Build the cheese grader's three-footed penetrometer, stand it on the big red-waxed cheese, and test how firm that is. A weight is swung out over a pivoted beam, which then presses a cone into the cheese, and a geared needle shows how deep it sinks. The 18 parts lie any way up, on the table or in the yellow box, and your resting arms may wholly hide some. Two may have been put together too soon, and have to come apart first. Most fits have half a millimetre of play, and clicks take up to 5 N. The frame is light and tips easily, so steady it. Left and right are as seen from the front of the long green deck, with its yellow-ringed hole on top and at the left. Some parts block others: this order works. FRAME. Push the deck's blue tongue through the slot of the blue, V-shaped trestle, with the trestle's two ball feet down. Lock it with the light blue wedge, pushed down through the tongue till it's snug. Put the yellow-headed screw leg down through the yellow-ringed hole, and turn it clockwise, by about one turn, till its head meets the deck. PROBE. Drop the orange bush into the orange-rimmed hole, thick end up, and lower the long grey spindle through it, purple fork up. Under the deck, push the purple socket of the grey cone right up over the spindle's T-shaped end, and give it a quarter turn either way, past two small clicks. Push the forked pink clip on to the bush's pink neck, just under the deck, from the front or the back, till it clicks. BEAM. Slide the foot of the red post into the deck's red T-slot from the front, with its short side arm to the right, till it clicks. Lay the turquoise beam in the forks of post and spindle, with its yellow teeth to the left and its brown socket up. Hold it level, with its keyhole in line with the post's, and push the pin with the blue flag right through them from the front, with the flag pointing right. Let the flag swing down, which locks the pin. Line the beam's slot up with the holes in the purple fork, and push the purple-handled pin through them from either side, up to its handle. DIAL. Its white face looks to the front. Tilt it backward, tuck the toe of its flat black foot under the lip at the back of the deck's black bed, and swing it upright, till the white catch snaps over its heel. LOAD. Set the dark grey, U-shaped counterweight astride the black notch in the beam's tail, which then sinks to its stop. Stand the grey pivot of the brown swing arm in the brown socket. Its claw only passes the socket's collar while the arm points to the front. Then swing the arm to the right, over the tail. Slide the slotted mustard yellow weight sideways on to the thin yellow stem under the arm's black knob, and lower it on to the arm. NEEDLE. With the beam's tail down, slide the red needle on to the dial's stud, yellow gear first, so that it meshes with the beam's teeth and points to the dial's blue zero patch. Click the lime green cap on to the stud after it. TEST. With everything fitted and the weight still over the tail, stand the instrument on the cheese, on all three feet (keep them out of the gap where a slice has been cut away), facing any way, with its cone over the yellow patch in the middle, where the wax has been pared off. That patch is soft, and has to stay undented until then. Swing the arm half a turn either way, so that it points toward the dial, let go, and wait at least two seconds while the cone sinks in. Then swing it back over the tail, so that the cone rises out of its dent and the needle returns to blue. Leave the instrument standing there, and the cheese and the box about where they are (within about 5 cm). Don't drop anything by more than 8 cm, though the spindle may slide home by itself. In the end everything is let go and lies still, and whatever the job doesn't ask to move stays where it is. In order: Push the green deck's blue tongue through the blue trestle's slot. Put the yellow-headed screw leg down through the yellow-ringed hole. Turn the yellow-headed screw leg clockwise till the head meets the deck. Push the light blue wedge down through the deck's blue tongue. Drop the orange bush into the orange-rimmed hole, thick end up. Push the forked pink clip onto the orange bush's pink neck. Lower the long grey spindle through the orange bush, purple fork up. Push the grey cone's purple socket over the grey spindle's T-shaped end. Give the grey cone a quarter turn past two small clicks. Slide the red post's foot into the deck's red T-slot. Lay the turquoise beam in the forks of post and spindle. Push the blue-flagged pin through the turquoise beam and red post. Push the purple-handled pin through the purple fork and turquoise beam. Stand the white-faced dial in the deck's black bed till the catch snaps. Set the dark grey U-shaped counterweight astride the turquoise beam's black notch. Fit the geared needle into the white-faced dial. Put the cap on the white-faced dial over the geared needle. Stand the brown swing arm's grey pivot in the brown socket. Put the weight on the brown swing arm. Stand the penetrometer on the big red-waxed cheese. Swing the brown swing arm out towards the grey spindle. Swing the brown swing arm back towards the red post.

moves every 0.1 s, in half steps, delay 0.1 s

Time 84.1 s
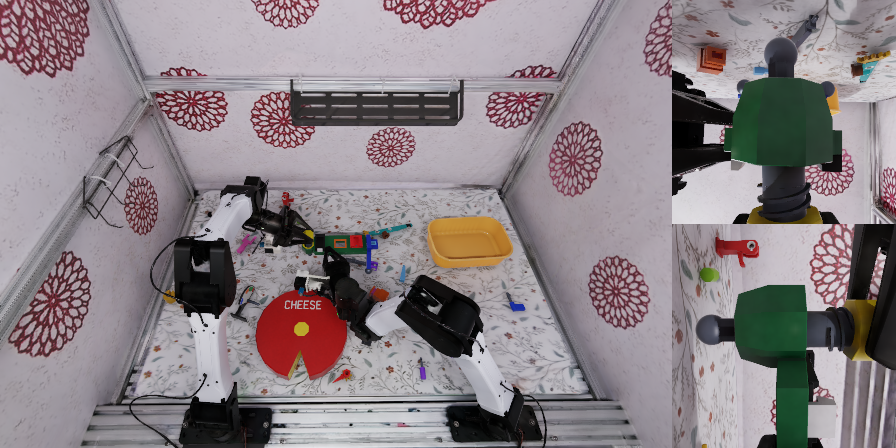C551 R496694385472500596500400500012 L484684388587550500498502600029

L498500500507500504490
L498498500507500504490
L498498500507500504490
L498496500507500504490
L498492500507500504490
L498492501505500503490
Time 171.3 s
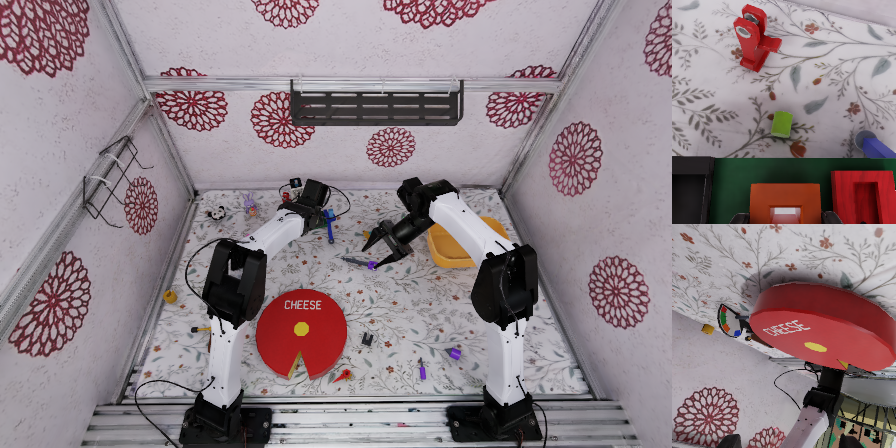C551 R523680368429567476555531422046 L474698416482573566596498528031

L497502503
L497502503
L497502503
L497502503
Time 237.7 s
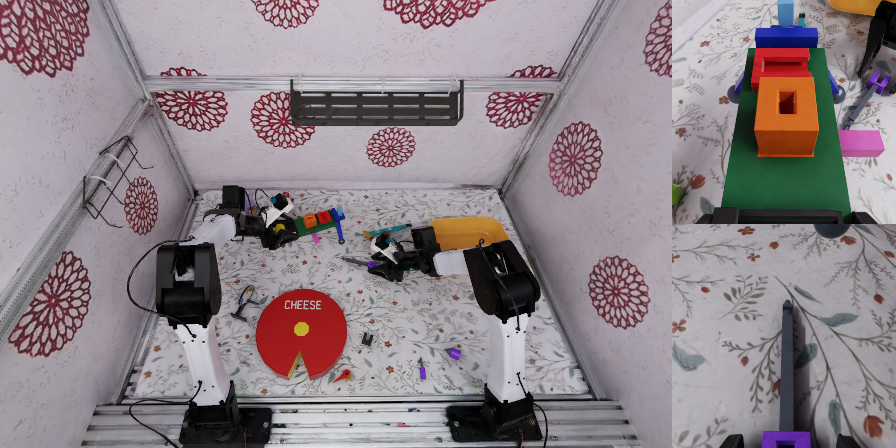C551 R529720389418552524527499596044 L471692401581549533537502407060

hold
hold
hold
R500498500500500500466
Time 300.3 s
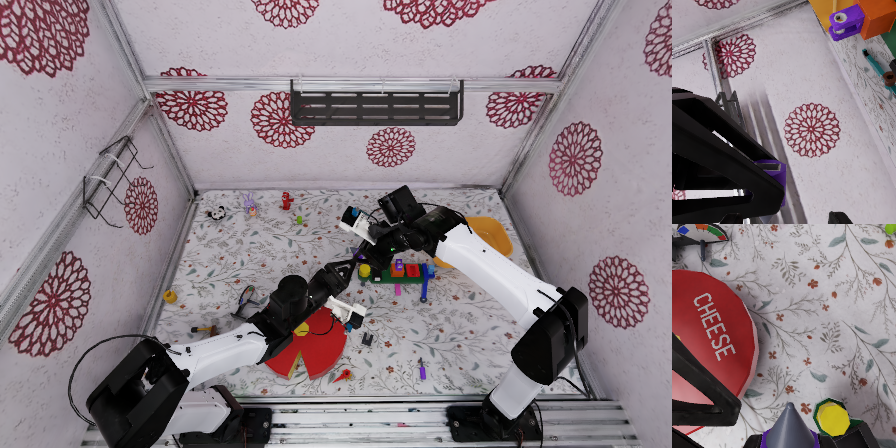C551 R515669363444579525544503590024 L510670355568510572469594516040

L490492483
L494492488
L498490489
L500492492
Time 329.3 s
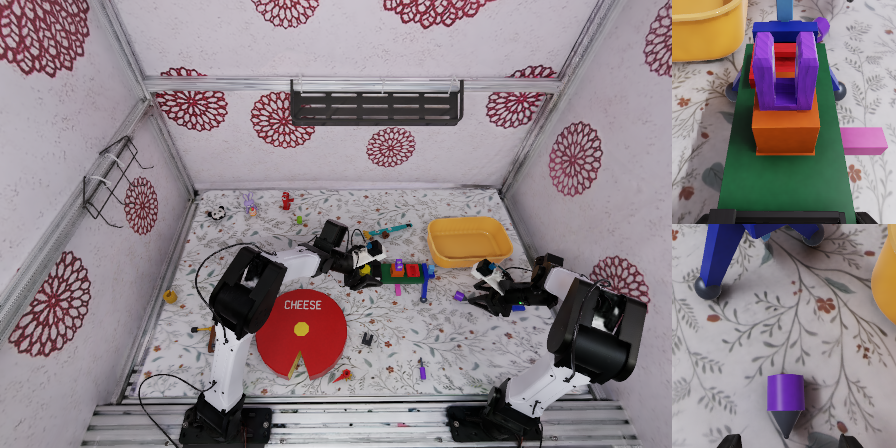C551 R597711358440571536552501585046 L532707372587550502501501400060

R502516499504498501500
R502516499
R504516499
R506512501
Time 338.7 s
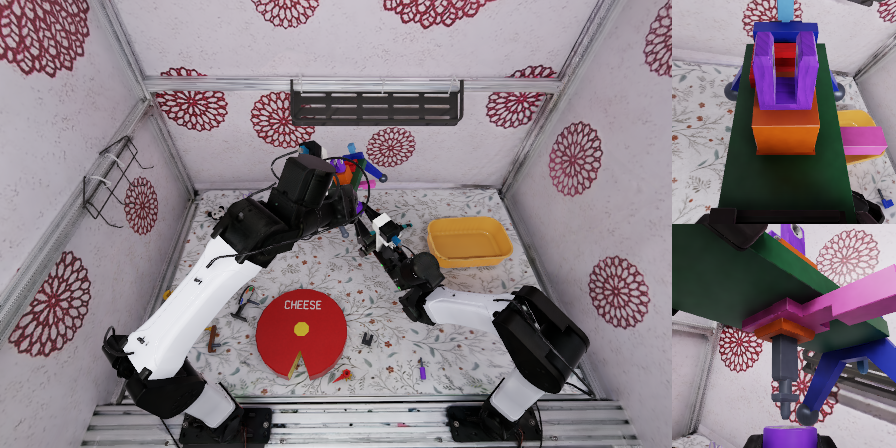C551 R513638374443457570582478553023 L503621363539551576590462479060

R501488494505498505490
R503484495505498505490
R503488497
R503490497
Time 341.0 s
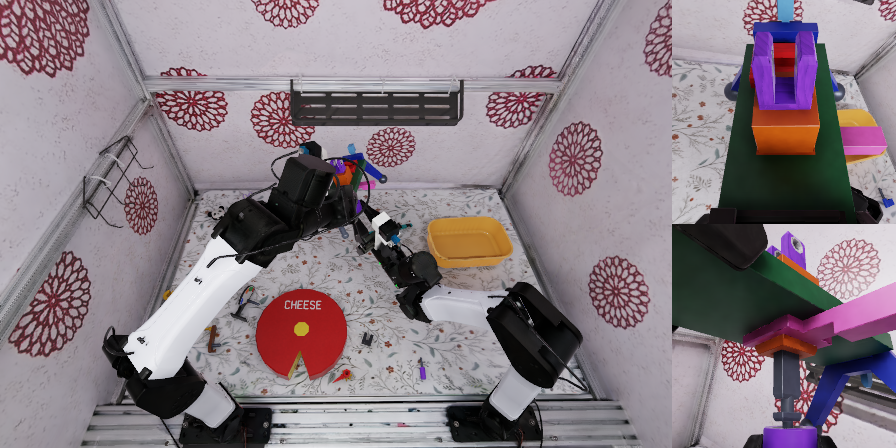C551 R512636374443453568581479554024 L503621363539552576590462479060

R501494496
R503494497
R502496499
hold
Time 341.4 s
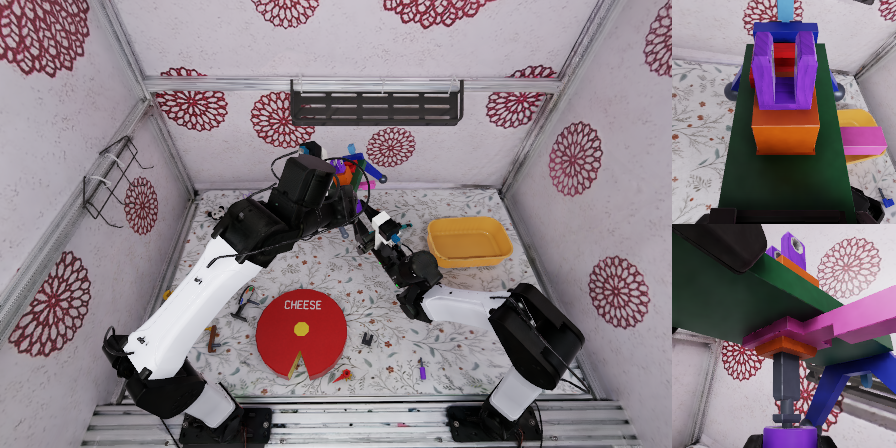C551 R512636373443454568581479554024 L503621363539552576590462479060

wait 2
R496500501500498502490
R491498502499494504490
R493494503503504503490
R498492501508516500490
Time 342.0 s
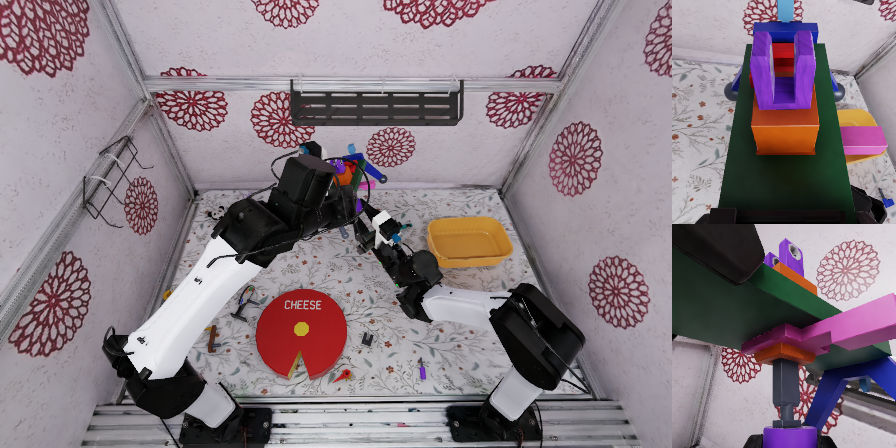C551 R512635373443453567581480555024 L503621363539552576590462479060

R495494505504512499490
R494494507501502502490
R494494507
R493498503
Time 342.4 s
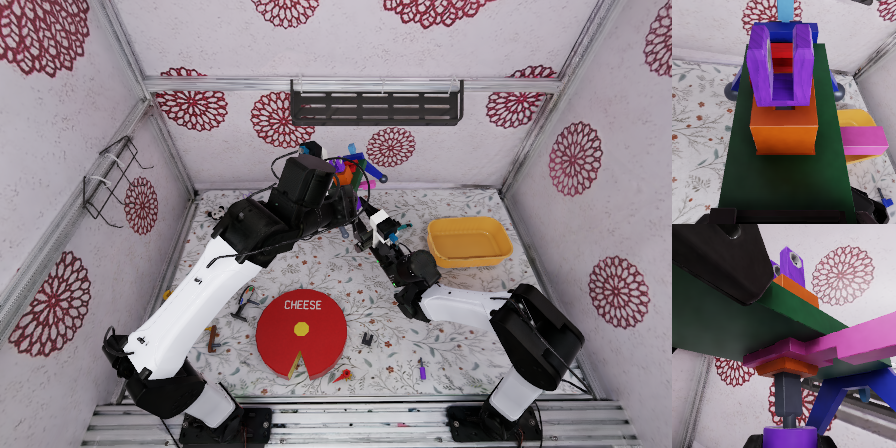C551 R511633373445452569583479552024 L503621363540552576590461479060

R487500501497490503490
R488502506495484505490
R493502504497492503490
R495504503500502500490
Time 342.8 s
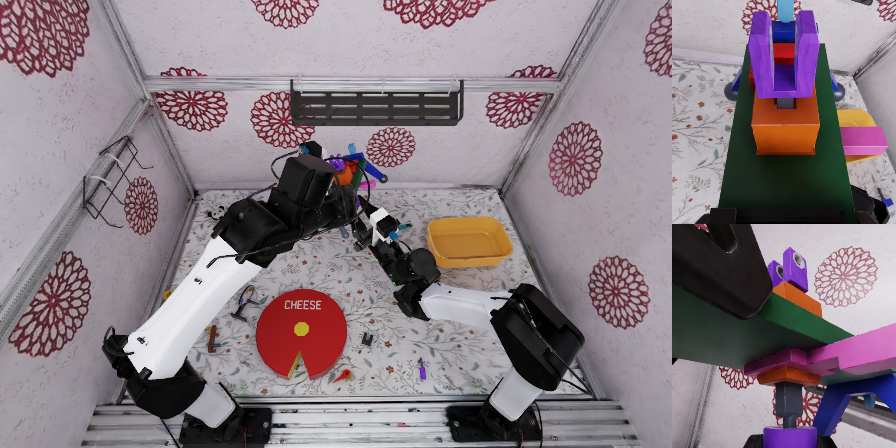C551 R510632373444452568582480554024 L503621363540552576590461479060

R500504502505512497490
R503504503507518496490
R501506502504510499490
R499508504500498502490
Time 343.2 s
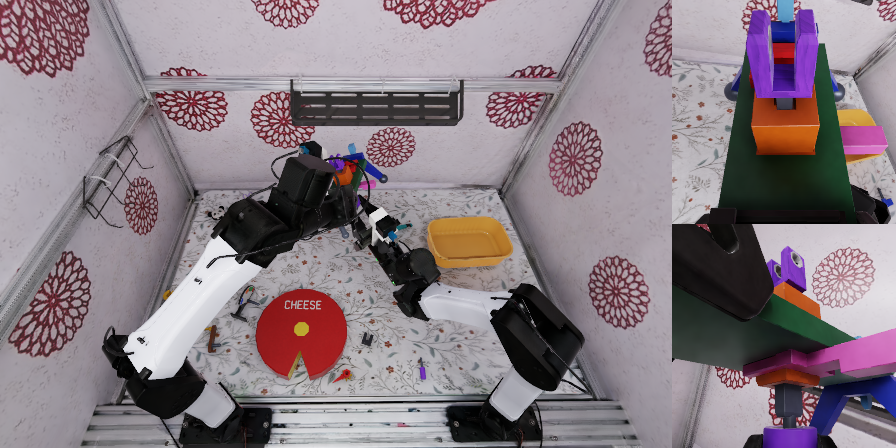C551 R511632374446452569583479551024 L503621363540552576590461479060

R497508503500494502490
R497508503
R496508501
R498508501
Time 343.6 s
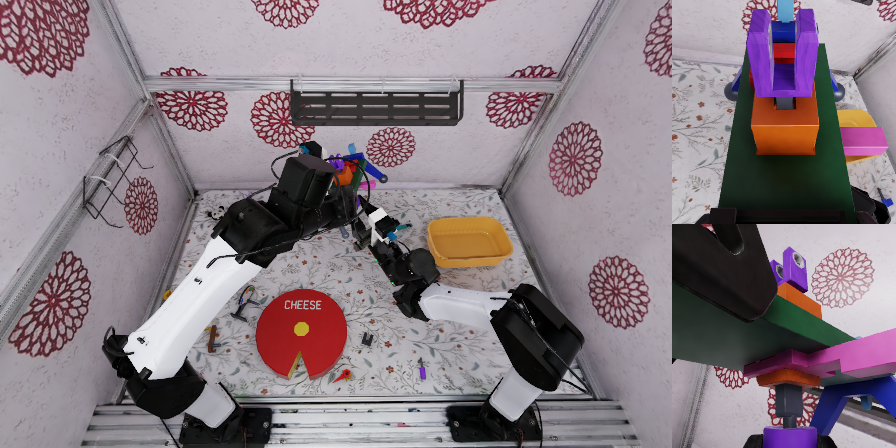C551 R510632373446452569583479551024 L503621363540552576590461479060

R498508501
R498508501
R498506501
R498506501
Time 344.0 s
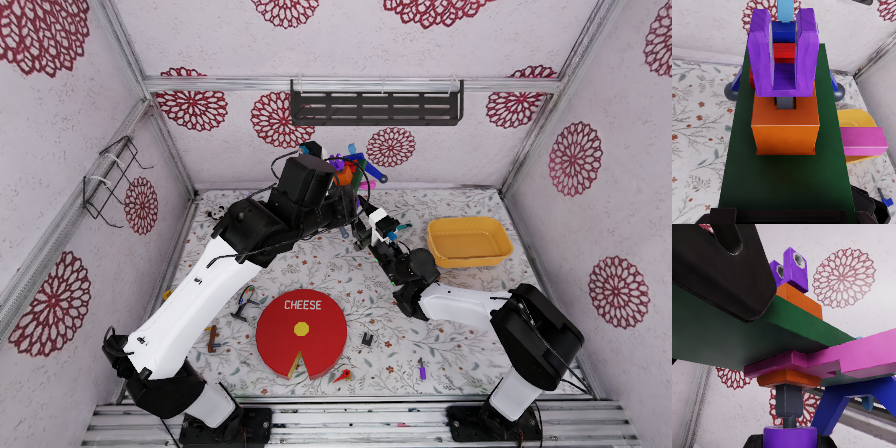C551 R510632373445452568583479552024 L503621363540552576590462479060

R498506501
R500506502
R500504502
hold
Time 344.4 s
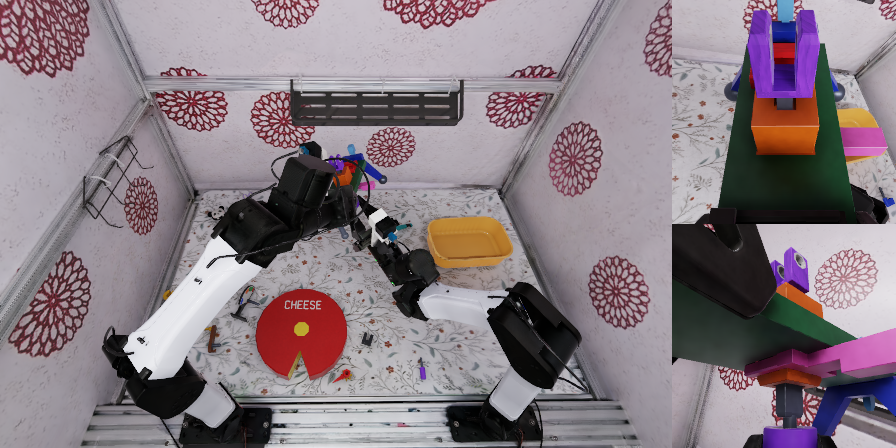C551 R510632373445451567582479553024 L503622363539552576590462479060

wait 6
R500502502496492501490
R500502502491484504490
R500502502488476506490
R498502501487472505490
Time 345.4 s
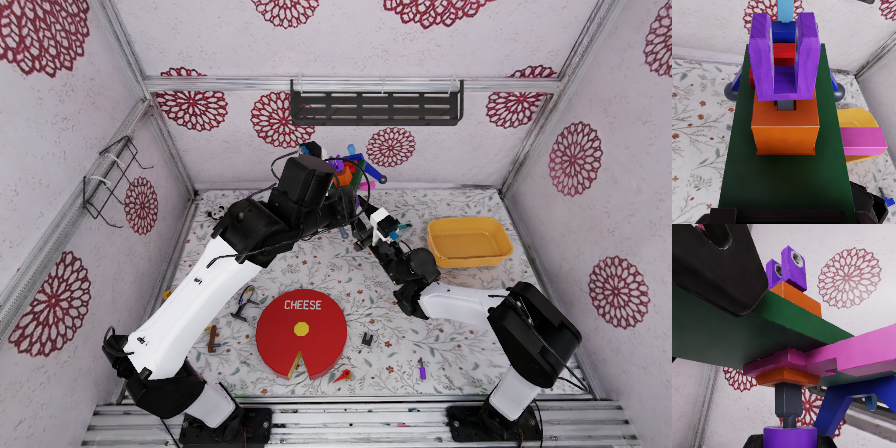C551 R510633374442451566580481556024 L503622363539552576590462479060

R496500499485468505490
R496500499482464506490
R497498497480462508490 L502496500
R500500500500500500490 L502496500
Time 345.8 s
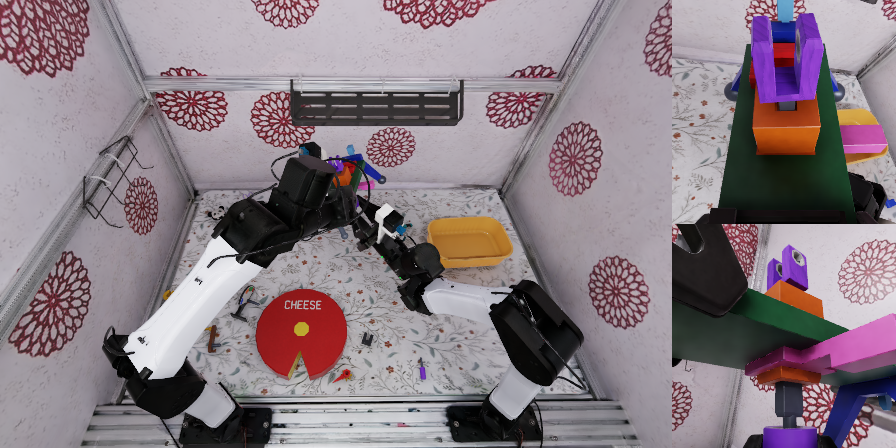C551 R510633374435453559573484567024 L503622363539552576590462481060

R500500500500500500490 L502496499
L502496499
L503496497
R500502498500508502490 L502498499
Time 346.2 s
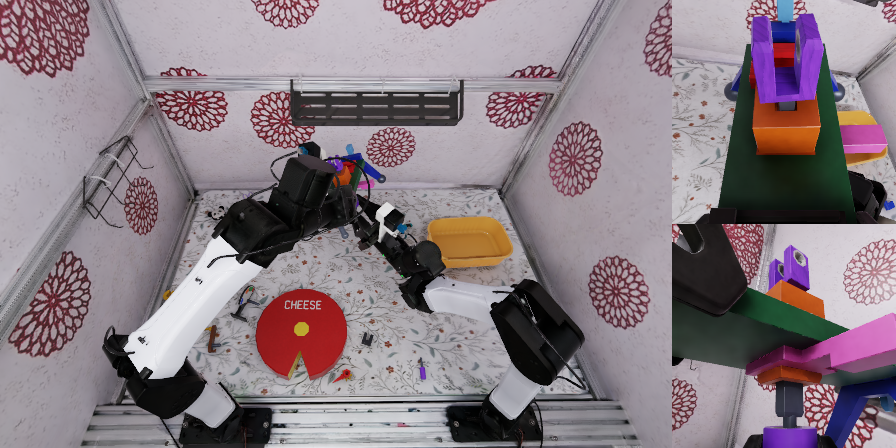C551 R510633374434453559572482567024 L503622363538552576590461481060

R500504498501516502490 L502498499
R500506498501526502490 L502498499
R504508499504532501490 L503498497
R507514497502526500490 L503498497
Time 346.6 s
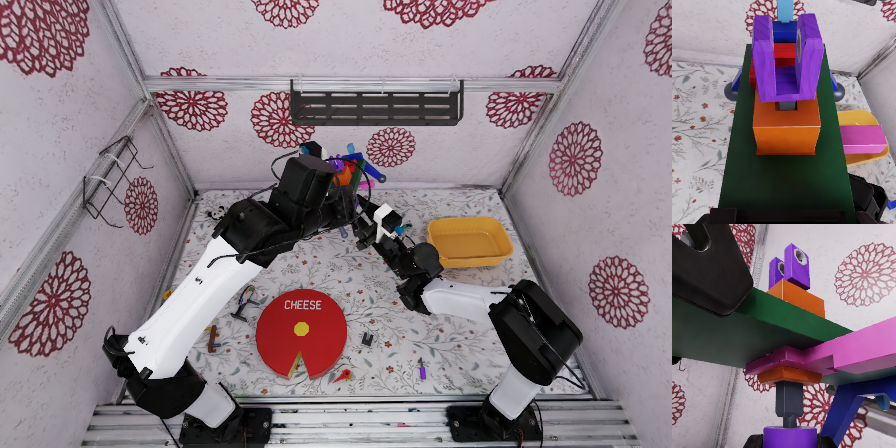C551 R510633374438452562576482562024 L503622363539552576591463479060

R511520498502518499490
R509520498501512496490
R507524497501508496490
R507528497499506496490
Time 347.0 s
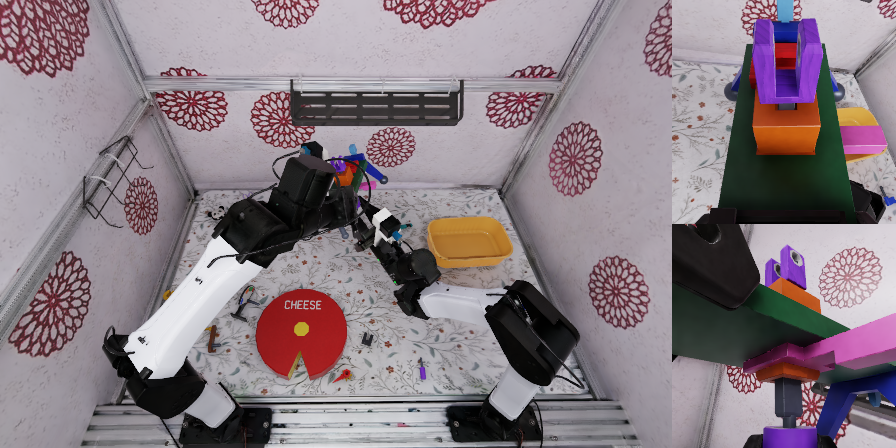C551 R511633374443450565580482557024 L503622363540552576590463478060

R506528499499506496490
R506526499499506496490
R507526497499506496490
R505526497499506496490
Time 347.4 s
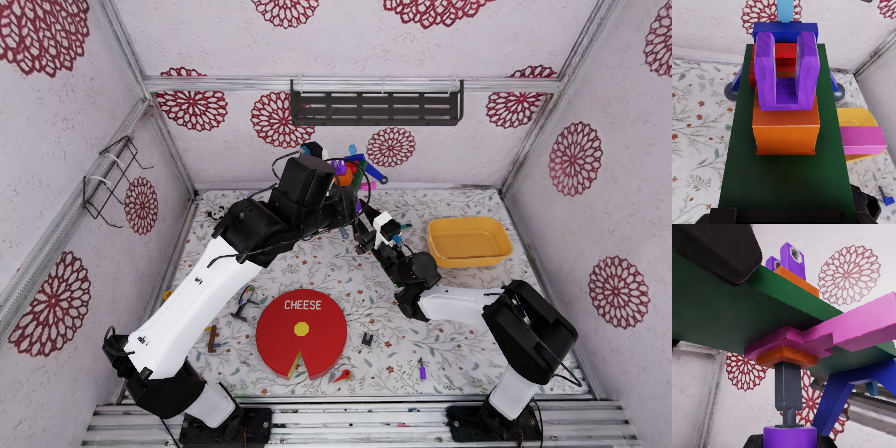C551 R511635373443450566581482556024 L503622363540552576590462479060

R504520499499504496490
R502514500
R502510499
R501510496
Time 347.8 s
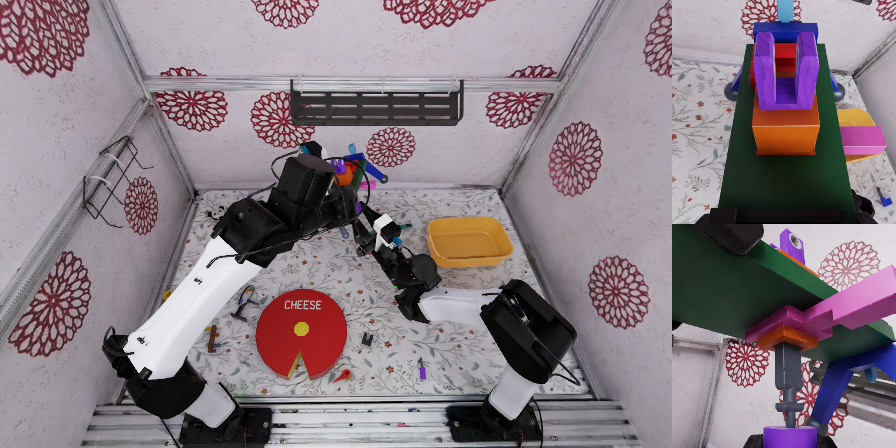C551 R512637373443451566581483556024 L503621363540552576590461479060

R500510498
R500508498
hold
hold
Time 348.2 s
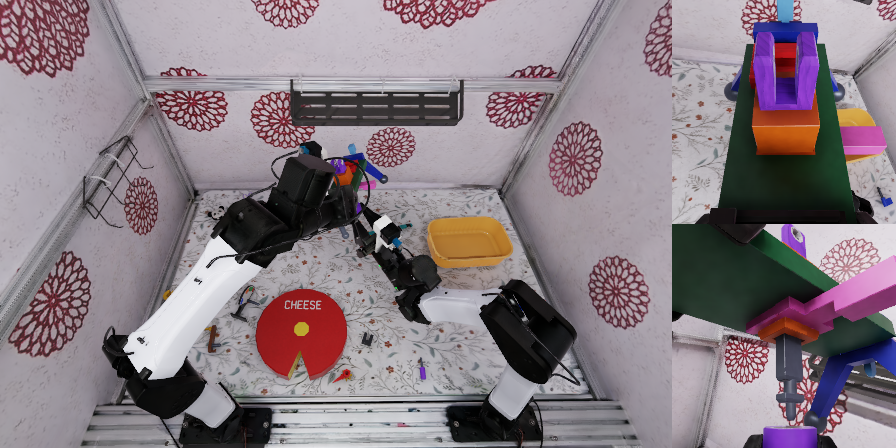C551 R512638373443452567581482556024 L503621363540552576590461479060

hold
hold
hold
hold
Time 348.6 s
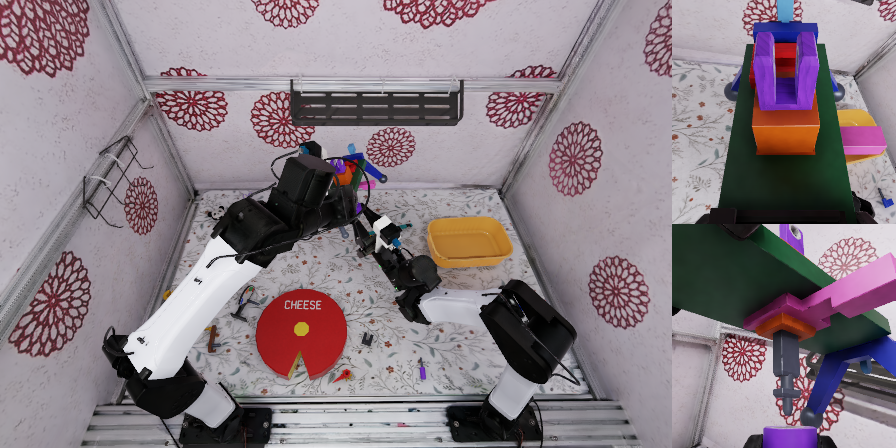C551 R512638373444452567582481555024 L503621363539552576590462479060

R501498496
R501494494
R501494494
R501492494
R501490494
R501490494
R501488494
R501488494
R501488494
R503490497
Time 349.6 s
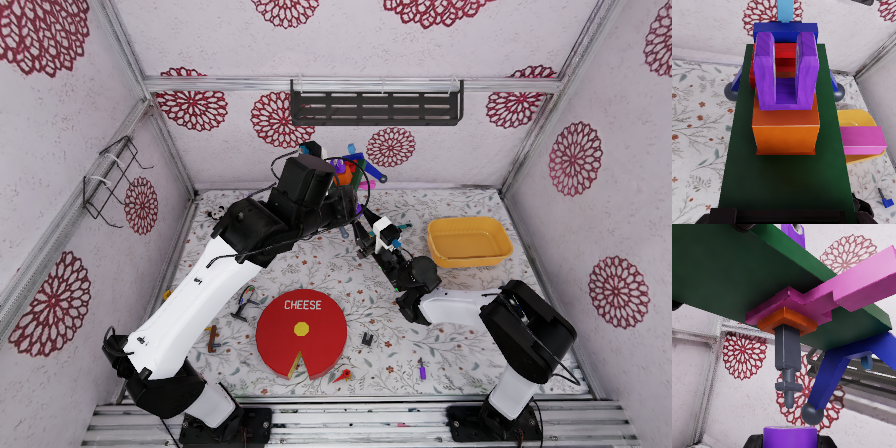C551 R512639373443453567581481555024 L503621363539552576590462479060

R501492496
hold
hold
R500504502
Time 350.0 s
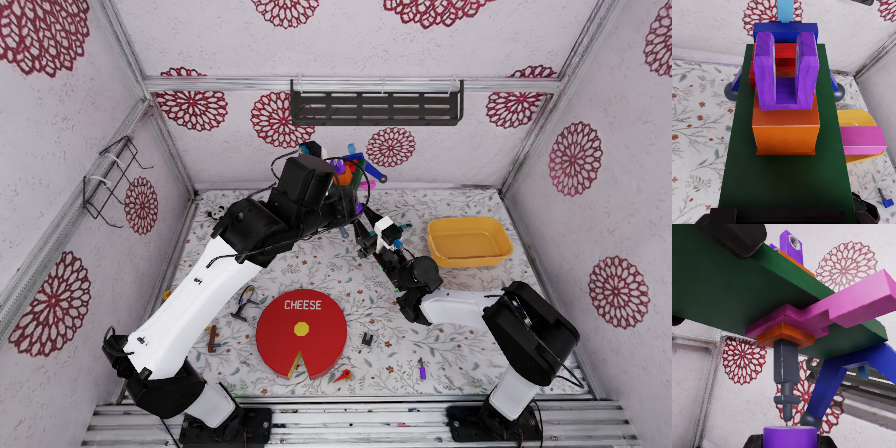C551 R513637373444452567581481555024 L503621363539552576590462479060

R500504502
R500504502
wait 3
R500498502
R498494501500498502490
R498492501
R496488501
R496484501
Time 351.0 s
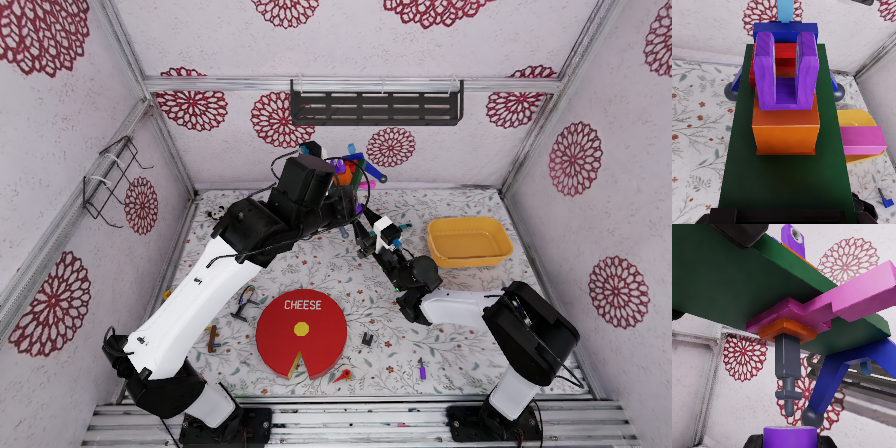C551 R512638373443453567581481555024 L503621363539552576590462479060

R496478501
R496476501
R496474499503500505490
R496474499505500505490
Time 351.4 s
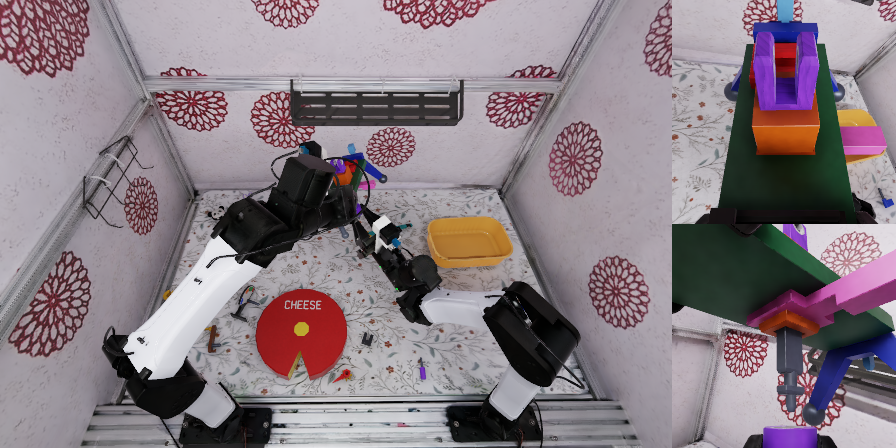C551 R512639373443454568581481555024 L503621363539552576590462479060

R498476500505498505490
R498476500505498505490
R498476500505498505490
R500480500
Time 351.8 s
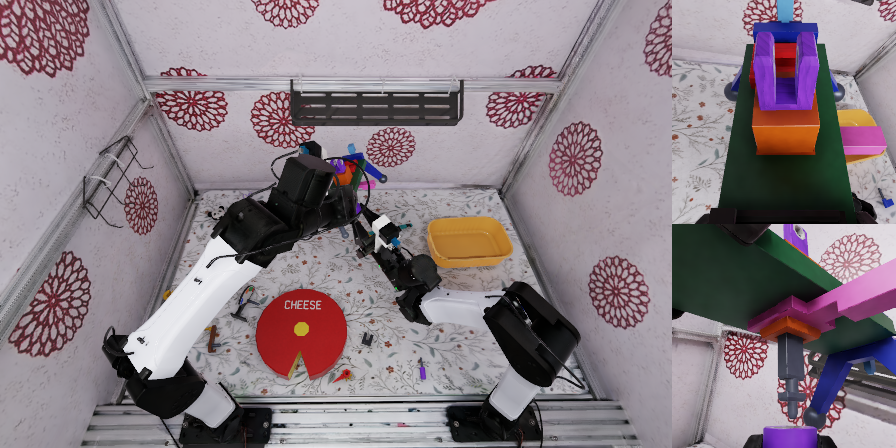C551 R512638373443453568581481555024 L503621363539552576590462479060

R500490498
R500496498
hold
hold
hold
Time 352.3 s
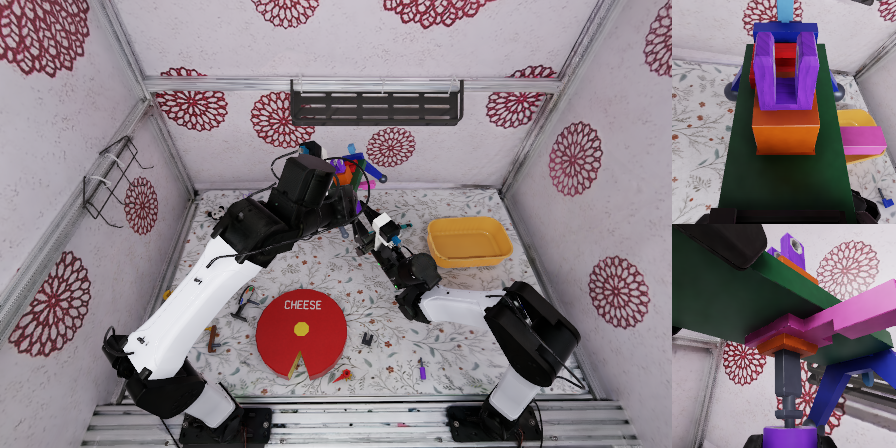C551 R512636373444452567581481555024 L503621363539552576590462479060

hold
hold
R500496500
R498494501500498502490
R495494503
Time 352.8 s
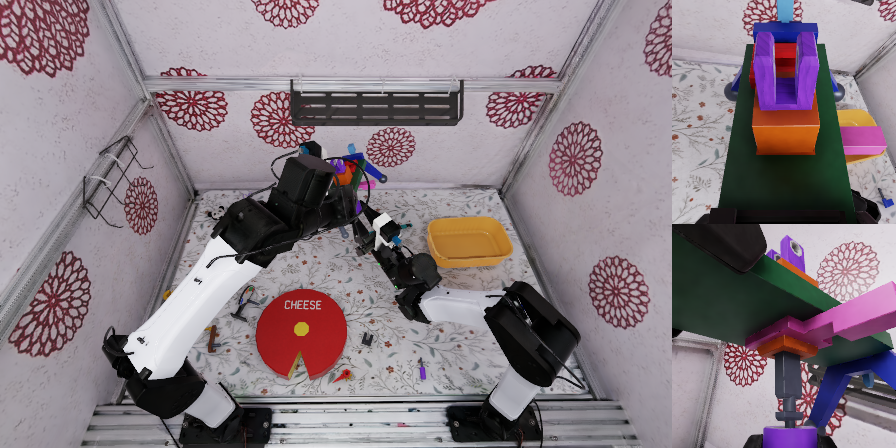C551 R511636373444451567581482555024 L503621363539552576590462479060

R493492504500496502490
R497494503504508499490
R499494504507520496490
R499494506505514497490
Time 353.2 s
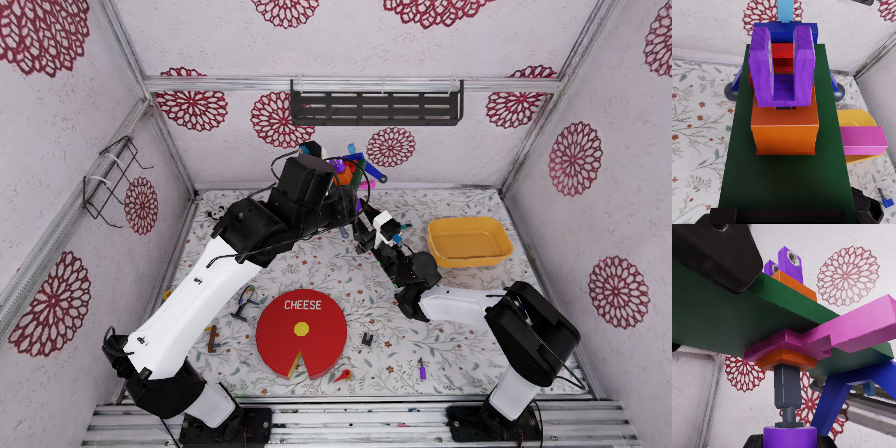C551 R511634373444450566581482555024 L503621363539552576590462479060

R494492507502504499490
R493490504
R491490502
R491496502498494501490
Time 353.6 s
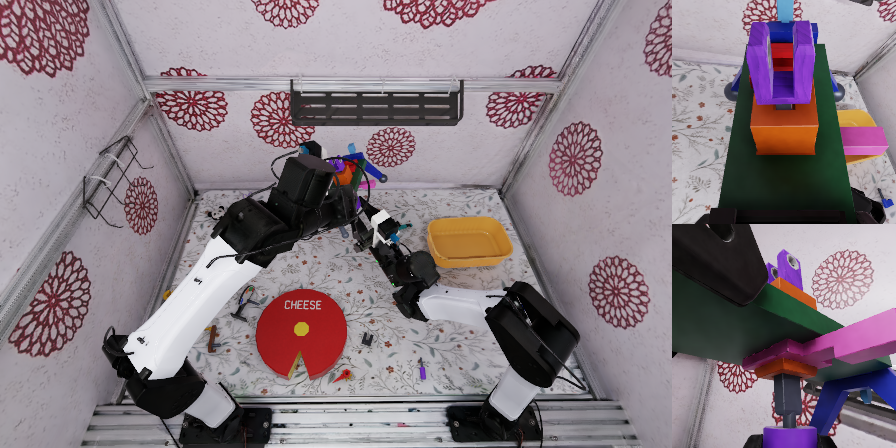C551 R511633373446450567583481553024 L503621363540552576590462479060

R490500506494486501490
R495500505498494500490
R496500501503504497490
R500500500505514495490
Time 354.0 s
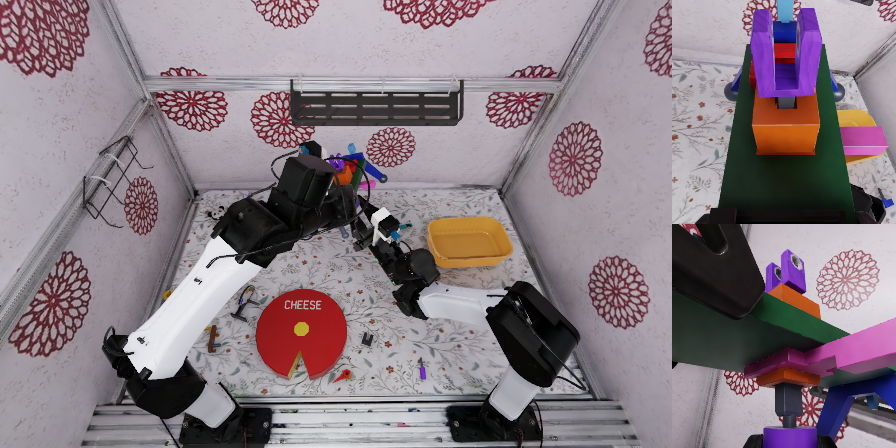C551 R510632373444450566581483556024 L503621363540552576590462479060

R504500501508522494490
R502502500503512497490
R500504502500500500490
R500504502
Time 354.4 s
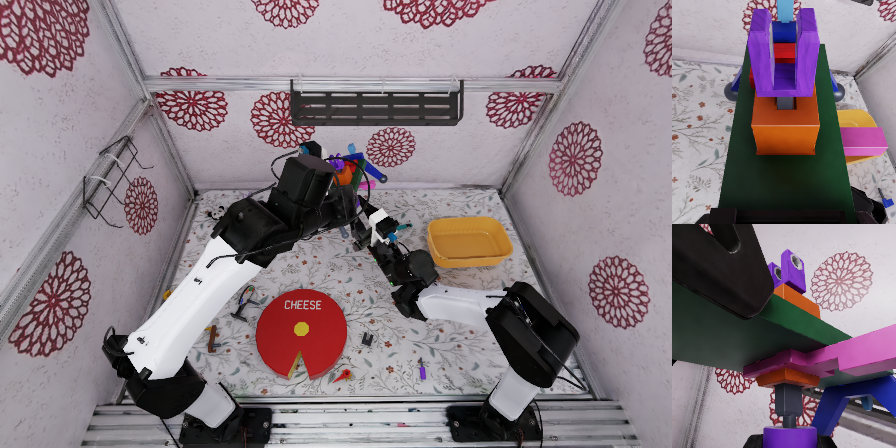C551 R510632373446450568583481552024 L503621363539552576590462479060

R500504502
R498504501
R498504501
R498504500
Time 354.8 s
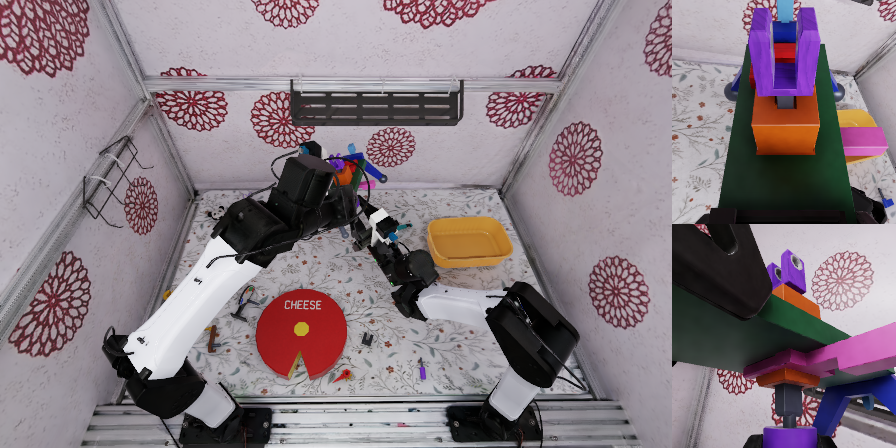C551 R510632373446450567583481553024 L503621363539552576590462479060

R498504501
R498504501
hold
hold
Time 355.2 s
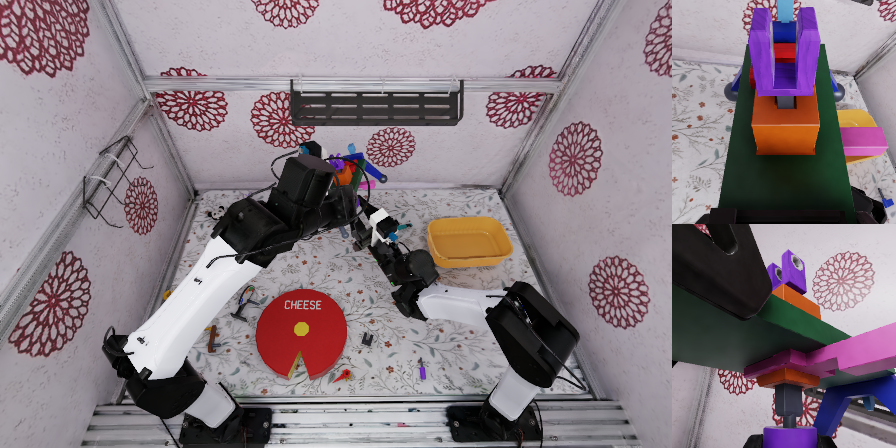C551 R510632373446450567583481553024 L503621363539552576590462479060

hold
hold
hold
hold
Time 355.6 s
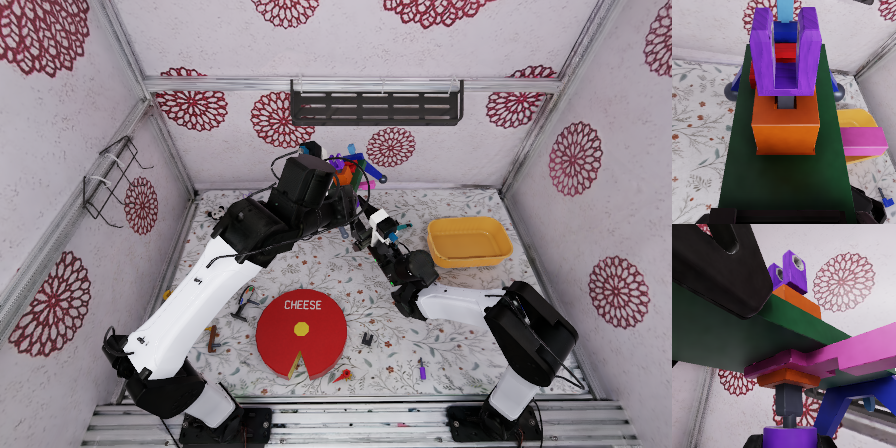C551 R510632373446449567583481553024 L503621363539552576590462479060

R497502503494492501490
R497502505489484504490
R497502505494496501490
R496502501499510498490
R496504499503522495490
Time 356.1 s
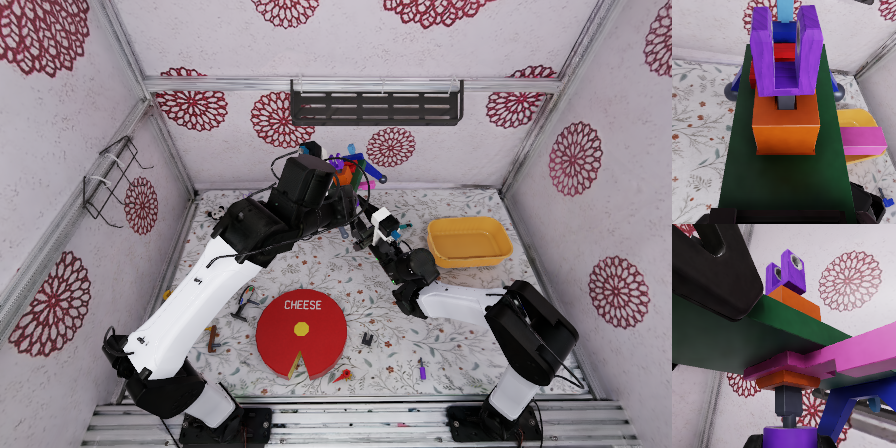C551 R510632374444449565581483557024 L503621363539552576590462479060

R500502500506530493490
R499504504501518496490
R501504506496502499490
R498504508492488500490
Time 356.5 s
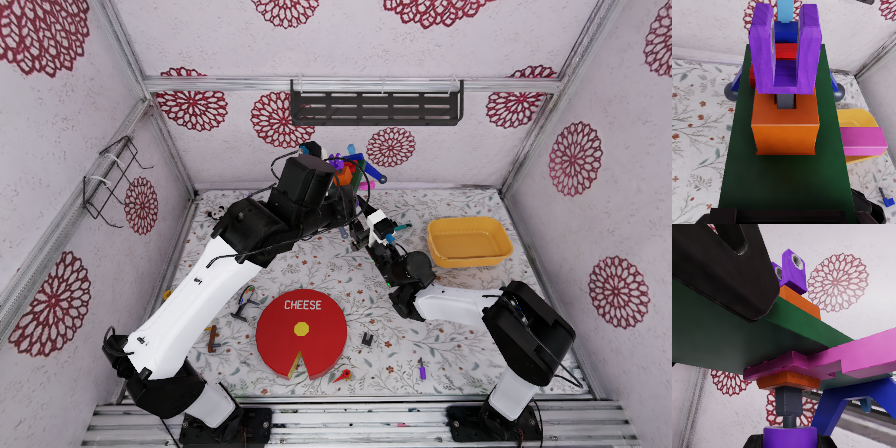C551 R510632373448449569585481550024 L503621363539552576590462479060

R496506507489480502490
R497504503494490499490
R501502502497504497490
R506502501501516496490
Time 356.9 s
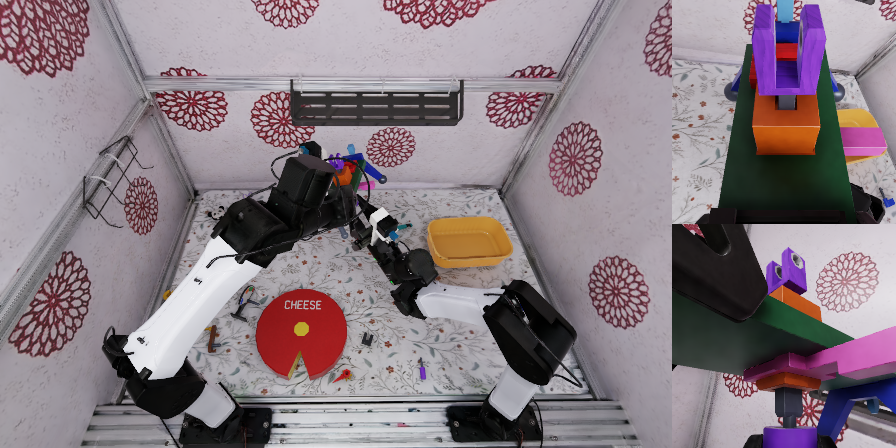C551 R510632374445449566582483555024 L503621363539552576590462480060

R512500503503524495490
R508502502499514496490
R504504501496502499490
R502504500
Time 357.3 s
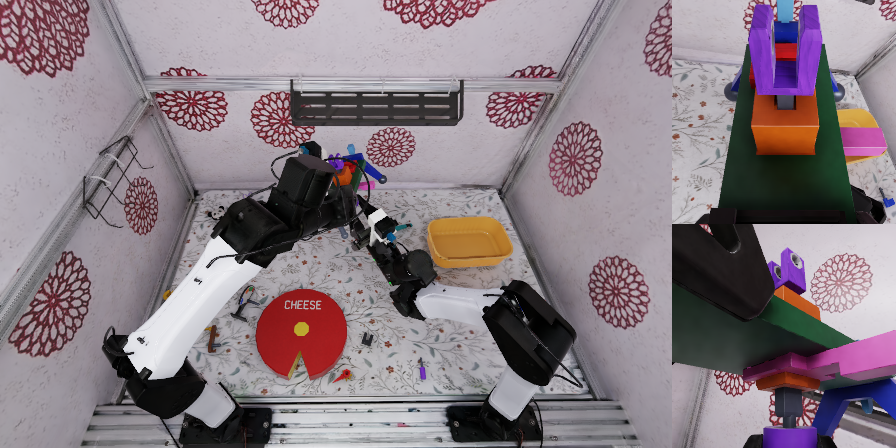C551 R510632374447449567584481551024 L503621363539552576590462480060

R502504500
R502504499
R502504500
R502504500
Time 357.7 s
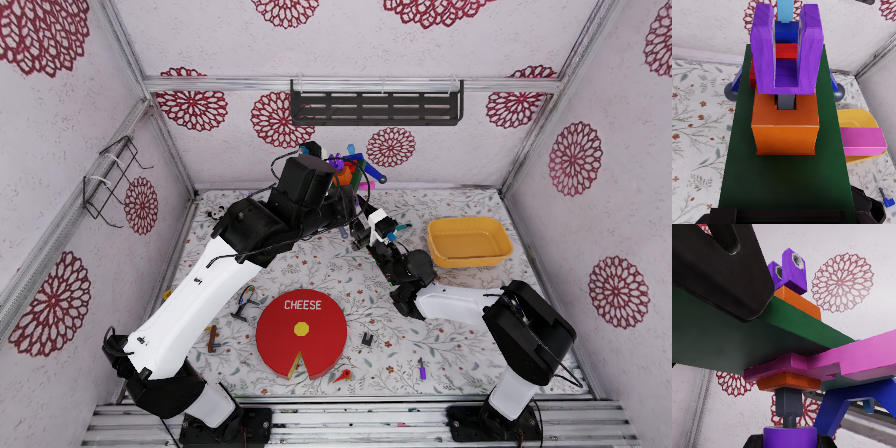C551 R510632374446449567583481552024 L503621363539552576590462480060

R502504500
R502504500
R502504500
R504504501
R502504500
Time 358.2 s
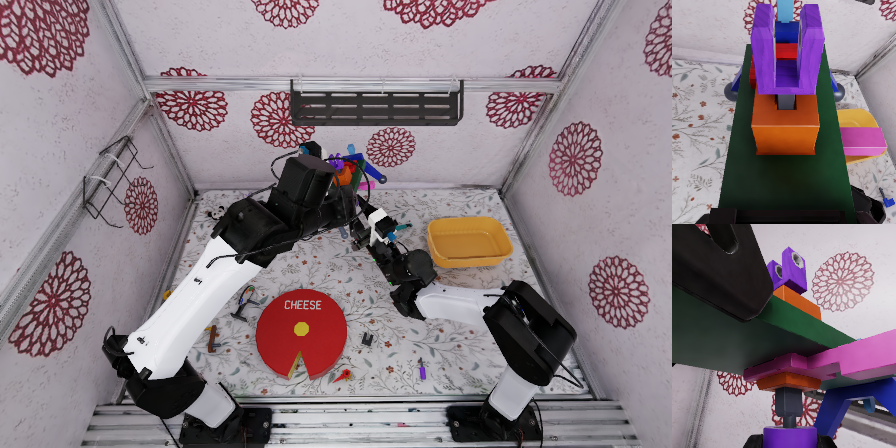C551 R510632374446449567583482553024 L503621363539552576590462480060

R502504500
R502504500
R502504500
hold
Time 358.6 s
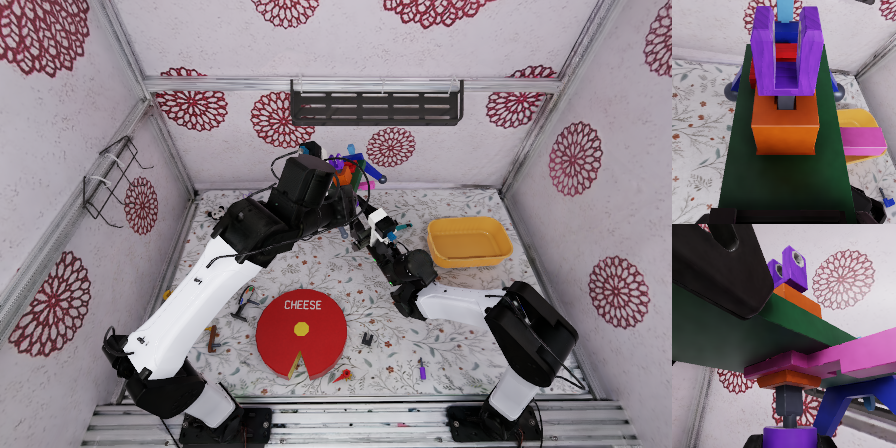C551 R510632374446450568583481553024 L503621363539552576590462480060

hold
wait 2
R501500504498490501490
R503498507495482503490
R500498502498492501490
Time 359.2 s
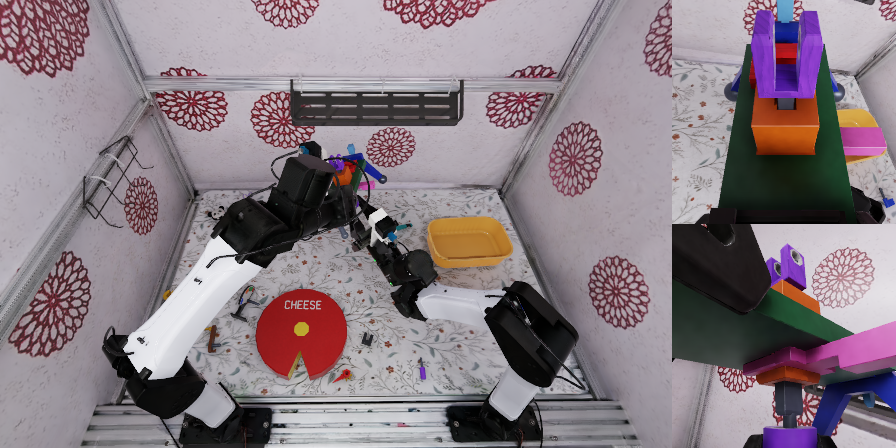C551 R510633374445451568582482554024 L503621363539552576590462479060

R497498497504504499490
R495498495507518496490
R497498495512526494490
R497500497507514497490
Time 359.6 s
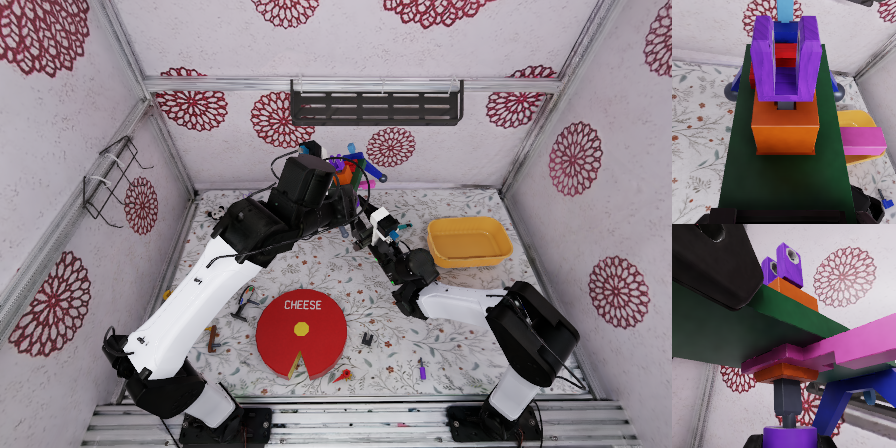C551 R510632374446451568583482553024 L503621363539551576590462479060

R496500499502500500490
R491502502498486501490
R489504502495478503490
R492502498500486500490
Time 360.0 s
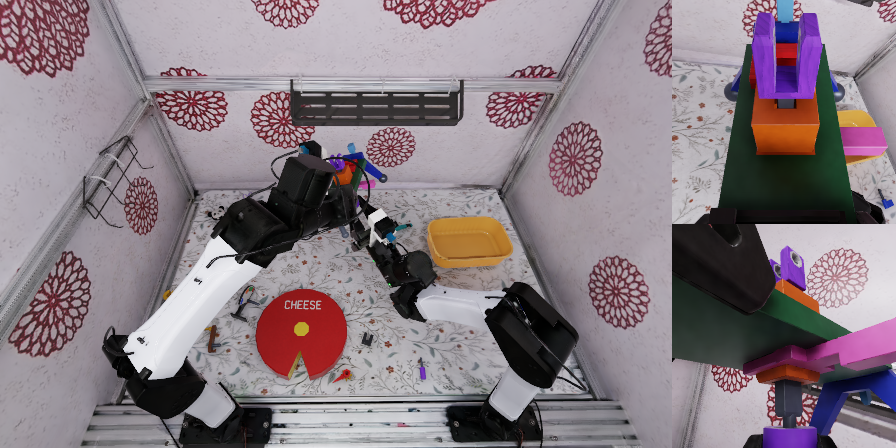C551 R510632374448450569584483551024 L503621363539551576590462479060

R497500497503498497490
R501498496507510496490
R507496496510518494490
R504498499507508497490
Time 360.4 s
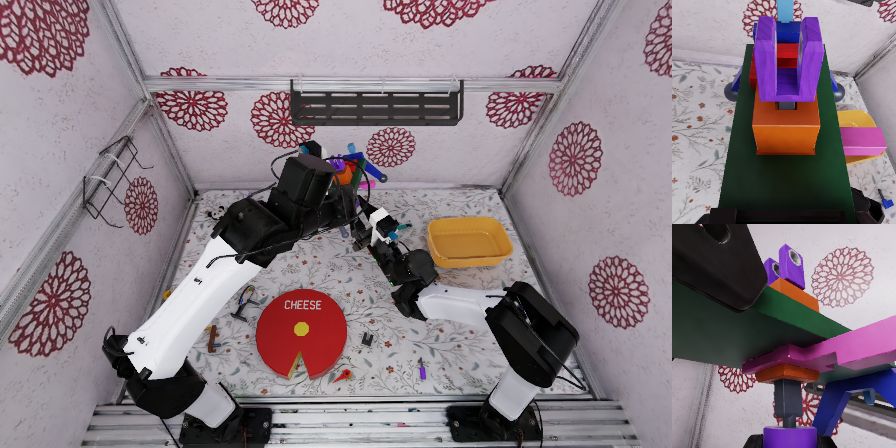C551 R510632374446451569583482552024 L503621363539551576590462479060

R498500500502496500490
R498498501502494500490
R496498499
R496498499
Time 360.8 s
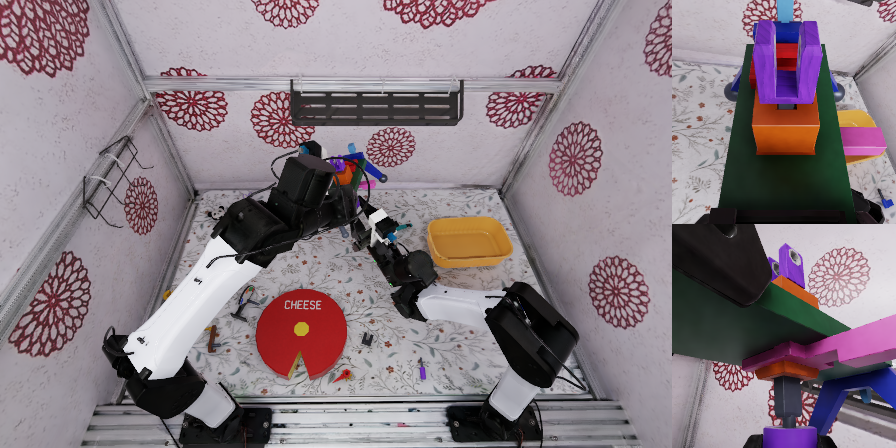C551 R510633374447451569584482551024 L503621363540551576590462479060

R496498499
R496498499
R496498499
hold
hold
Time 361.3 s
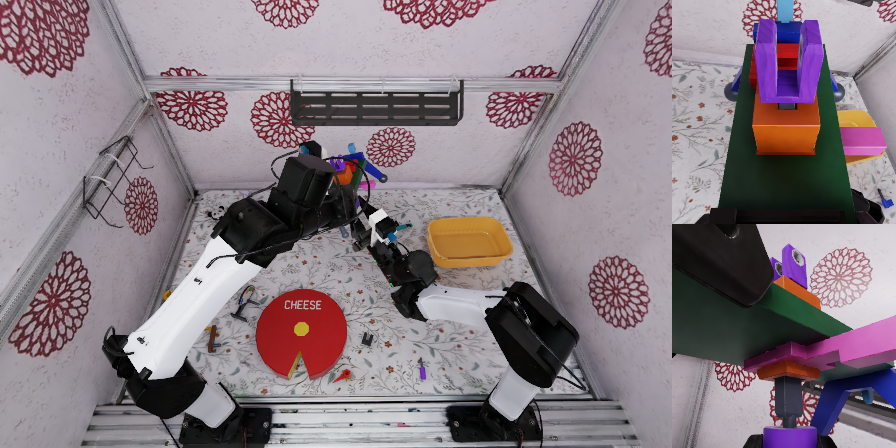C551 R510633374446451568583481552024 L503621363540551576590462479060

hold
hold
R498498501497490503490
R498496501493482504490
